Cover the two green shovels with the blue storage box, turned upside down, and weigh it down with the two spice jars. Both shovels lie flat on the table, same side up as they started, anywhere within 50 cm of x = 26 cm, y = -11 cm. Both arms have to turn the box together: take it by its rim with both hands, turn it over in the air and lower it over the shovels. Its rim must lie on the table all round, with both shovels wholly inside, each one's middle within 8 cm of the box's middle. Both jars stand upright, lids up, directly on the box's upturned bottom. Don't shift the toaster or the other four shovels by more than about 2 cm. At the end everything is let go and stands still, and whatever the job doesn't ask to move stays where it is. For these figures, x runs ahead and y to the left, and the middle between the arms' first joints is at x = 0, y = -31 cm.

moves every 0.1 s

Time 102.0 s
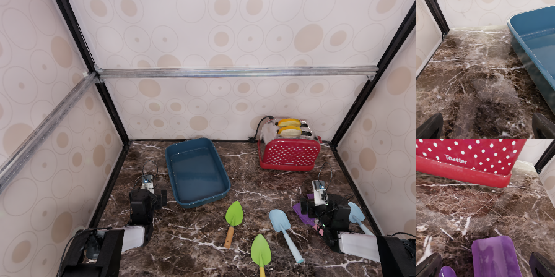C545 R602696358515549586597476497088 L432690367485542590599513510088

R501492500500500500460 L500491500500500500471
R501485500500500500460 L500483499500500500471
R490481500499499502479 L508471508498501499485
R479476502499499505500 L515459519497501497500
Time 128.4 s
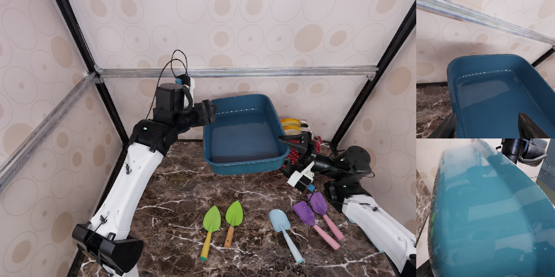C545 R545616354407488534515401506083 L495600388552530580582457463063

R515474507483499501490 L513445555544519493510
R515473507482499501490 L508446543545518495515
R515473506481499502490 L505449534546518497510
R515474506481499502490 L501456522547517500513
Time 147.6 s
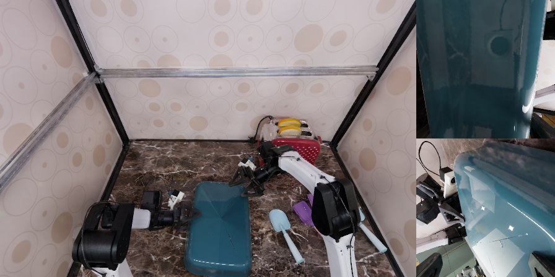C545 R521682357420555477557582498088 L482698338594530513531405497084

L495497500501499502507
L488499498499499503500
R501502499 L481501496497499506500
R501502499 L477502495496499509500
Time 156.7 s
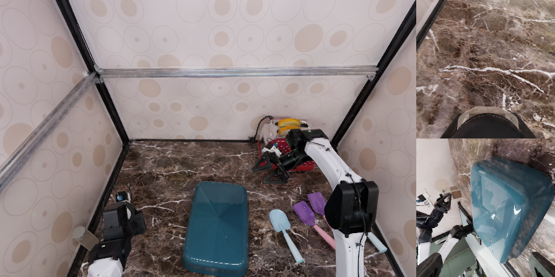C545 R542667363418555486556583497087 L429683335491571569598494520043

L572451535508534503490
L576455526507534502490
L579459514506534502490
L580460507506533502490
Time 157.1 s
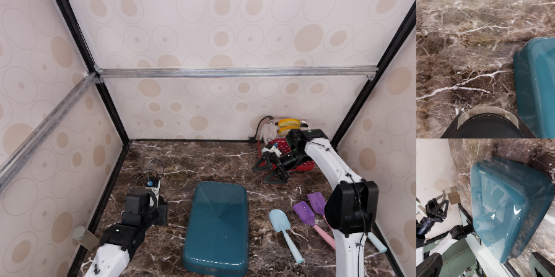C545 R542667363418555486556583497087 L454674340516570570598495481043

L581465499505532501490
L582469494505531501490
L581474487504529501490
L581478483504528501490
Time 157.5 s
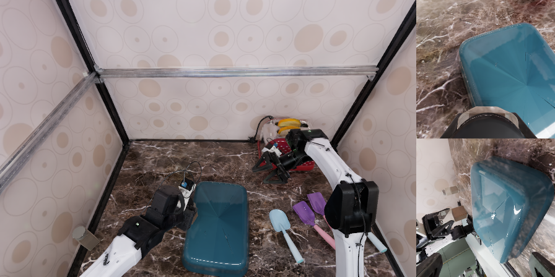C545 R542667363418555486556583497087 L481670334539571558585496447043

L579480480504527501490
L577482479504525501490
L565488483504521501490
L556492486505517500490
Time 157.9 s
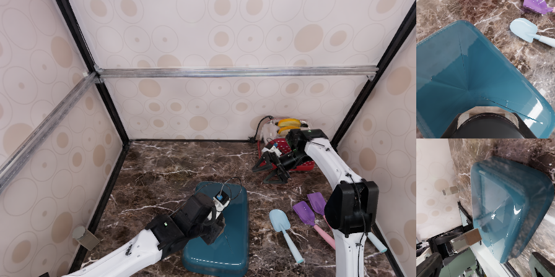C545 R542667363418555486556583497087 L504672323551575542566497425043

L534500497506509498490
L520503506507503496490
L512502512508500494490
L509504511507500495490
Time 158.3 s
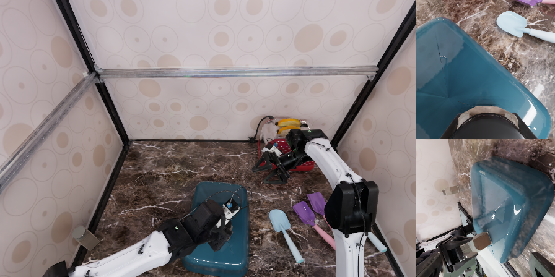C545 R542667363418555486556583497087 L509677320554574540561498421043

L508500511506500496490
L505501508504500498490
L503501506503500499539
L502501505502500500539
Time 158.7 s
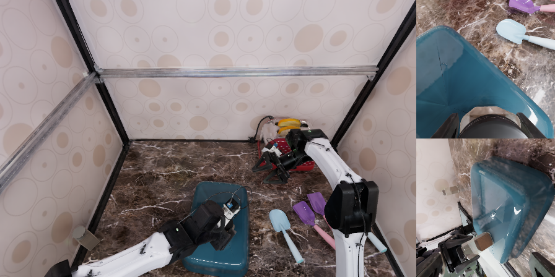C545 R542667363418555486556583497087 L511676322556571542561498421068

L502502504502500501526
L501502504
L501502503
L500501503
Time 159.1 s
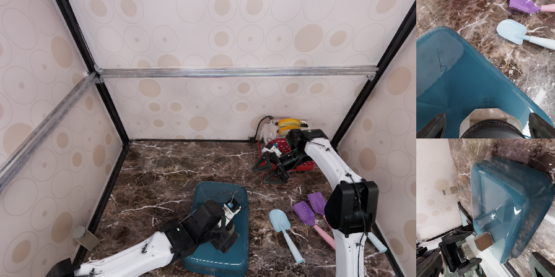C545 R542667363418555486556583497087 L511677322556571542561499421081

L500500502
L495494498
L491488494
L479478484500499500500
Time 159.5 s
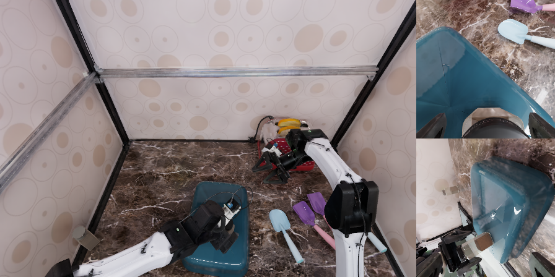C545 R542667363418555486556583497087 L510676322556571543561500421081

L469468476500498499500
L449474475500492499500
L433488478499485500500
L419508489497477502500
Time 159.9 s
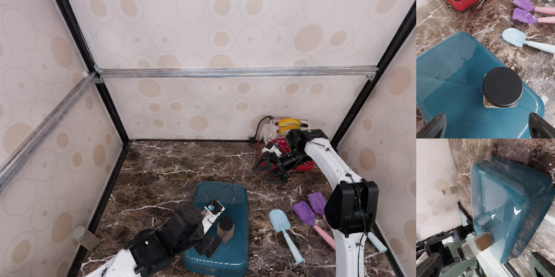C545 R542667363418555486556583497087 L496665317556565551567501426081

L412519499496471503500
L410523506496467502500
L412522507497465501500
L416520505498465501500
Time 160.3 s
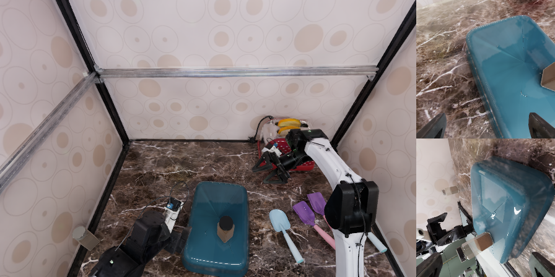C545 R542667363418555486556583497087 L466669322533564569590501457081

L420517502499465501500
L424516497499466501500
L426515493500466500500
L430512487501467500500
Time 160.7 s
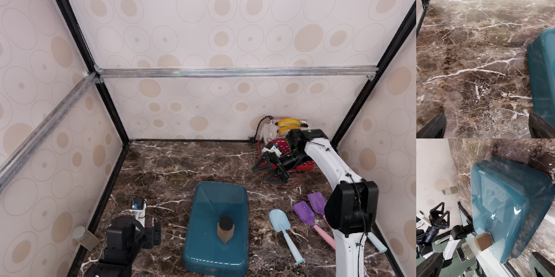C545 R542667363418555486556583497087 L438673324498563578600503500081

L434511484502468500500
L439508480503469500500
L441506478504469500500
L443504475505469500500
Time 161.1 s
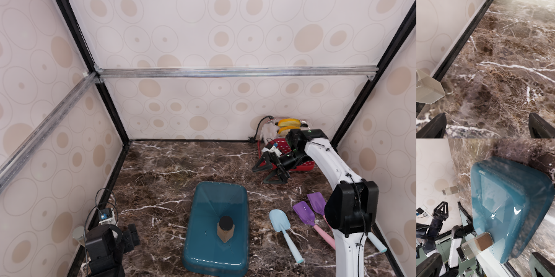C545 R542667363418555486556583497087 L414677317465562570591504541081

L445503473506469500500
L454503474507473501500
L462502477507477501500
L475500484507485501500
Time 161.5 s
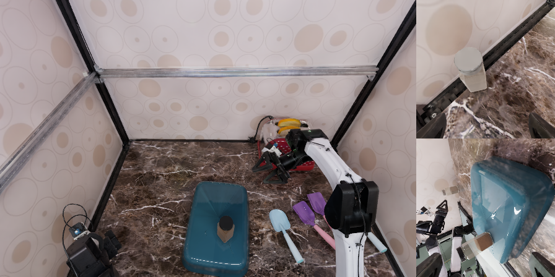C545 R542667363418555486556583497087 L398680308443560556572504569081

L482499490506489501500
L492498497505495500500
L498498502505499500500
L500497503504500499500
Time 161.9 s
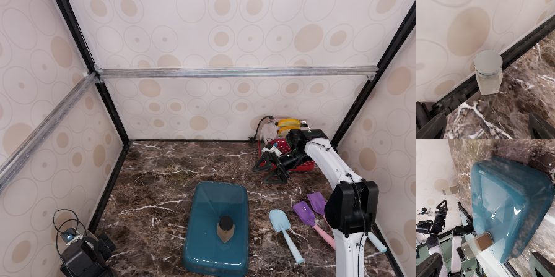C545 R542667363418555486556583497087 L394680305438558553567503574081

L501498503504501499500
L502499503503501499500
L502499503503501499500
L502499503
